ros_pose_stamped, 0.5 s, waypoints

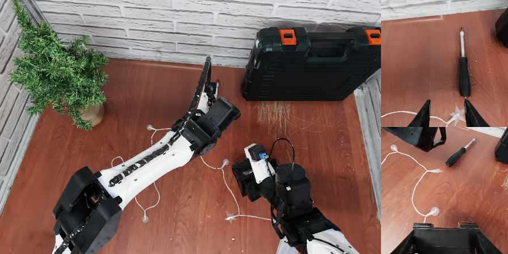R 350 -134 79, 65 46 -60, 57 -82 -1, 70. L 494 0 89, 70 4 -72, -1 -100 -7, 43. Camera 150 3 757, 41 5 -91, 11 -99 0
right_pose: {position: {x: 0.3503, y: -0.1337, z: 0.0794}, orientation: {x: -0.855, y: -0.267, z: -0.423, w: 0.139}}
right_gripper: {position: 0.0701}
left_pose: {position: {x: 0.4944, y: 0.0002, z: 0.0887}, orientation: {x: -0.926, y: 0.017, z: -0.375, w: 0.029}}
left_gripper: {position: 0.0431}

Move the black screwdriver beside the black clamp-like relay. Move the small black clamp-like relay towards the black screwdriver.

right_pose: {position: {x: 0.3858, y: -0.0926, z: 0.0759}, orientation: {x: -0.856, y: -0.266, z: -0.423, w: 0.136}}
right_gripper: {position: 0.0656}
left_pose: {position: {x: 0.4872, y: 0.0626, z: 0.1724}, orientation: {x: -0.913, y: 0.008, z: -0.408, w: 0.019}}
left_gripper: {position: 0.0487}
